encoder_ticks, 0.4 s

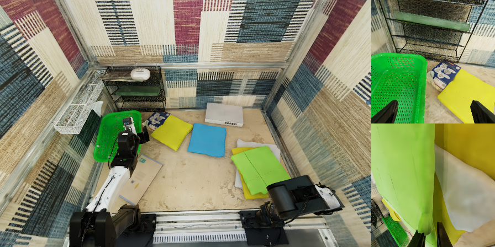R joints -84 71 32 -67 -41 -17, 119 -400 71, 61 27 -74, -73 -18 -66, 16. L joints -2 63 40 8 -6 -7, 387 305 246, 96 7 -28, 10 -99 9, 91. Camera -112 60 890, 63 -1 -77, -3 -100 -1
1092,2854,2416,1285,1582,1859,16,2024,2768,2499,2143,1977,1969,91

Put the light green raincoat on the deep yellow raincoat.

1082,2854,2429,1295,1548,1839,50,2024,2768,2499,2143,1977,1969,91
